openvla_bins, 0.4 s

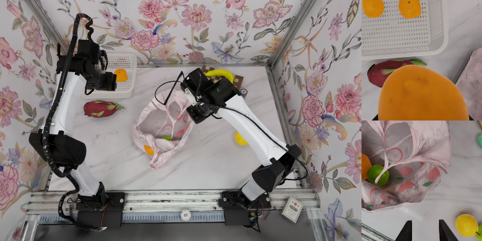R 67 -27 775, -12 17 98, 81 -56 19, 30. L -307 -146 840, 0 5 100, 100 6 0, 68. Camera 931, -1 -46 -89

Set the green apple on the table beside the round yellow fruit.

98 127 131 130 105 76 81 101 110 149 129 125 123 170
